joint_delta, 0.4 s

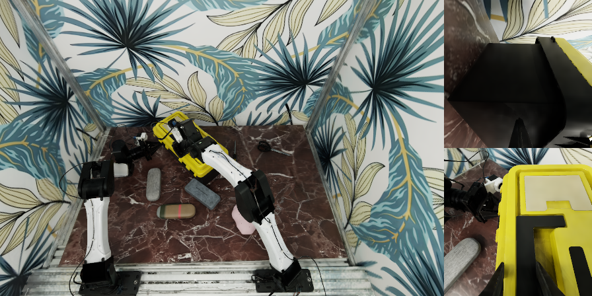R joints 38 132 120 -28 -3 -4, 496 95 178, 57 52 -64, 68 -73 1, 33. L joints 7 152 93 59 68 -92, 580 212 70, 47 -88 -1, 3 1 100, 0. Camera -86 -82 925, 60 -1 -80, -1 -100 0

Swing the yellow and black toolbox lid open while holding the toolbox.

R565482485522672370489 L493499511496494504500
